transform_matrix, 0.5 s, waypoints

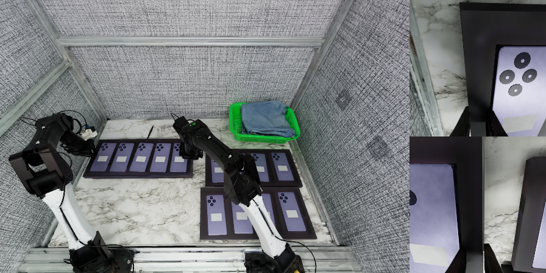R 405 21 92, 15 12 -98, 1 -99 -12, 19. L 414 499 86, 10 -15 -98, -1 -99 15, 20. Camera -47 -58 800, 64 2 -77, 3 -100 0
right matrix: 0.989 0.008 0.149 0.405 -0.009 -0.993 0.118 0.021 0.149 -0.118 -0.982 0.092; gripper: 0.019
left matrix: 0.995 -0.010 0.099 0.414 0.005 -0.989 -0.149 0.499 0.099 0.149 -0.984 0.086; gripper: 0.020

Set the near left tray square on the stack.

right matrix: 0.992 0.015 0.127 0.429 -0.001 -0.992 0.126 0.024 0.128 -0.125 -0.984 0.079; gripper: 0.008
left matrix: 0.997 0.002 0.081 0.437 0.012 -0.992 -0.125 0.502 0.080 0.125 -0.989 0.080; gripper: 0.008
